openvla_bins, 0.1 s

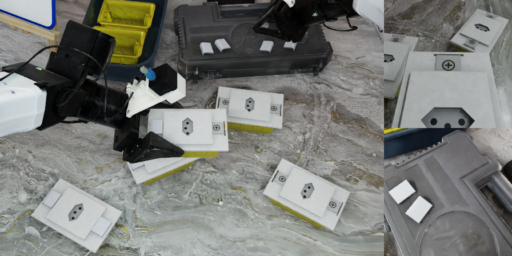R 134 -200 861, -67 8 74, 47 -72 50, 26. L -26 1 718, 85 28 44, 0 84 -55, 77. Camera 746, 1 -54 -84

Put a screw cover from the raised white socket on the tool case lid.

131 126 138 128 130 130 0 128 128 128 128 128 128 103
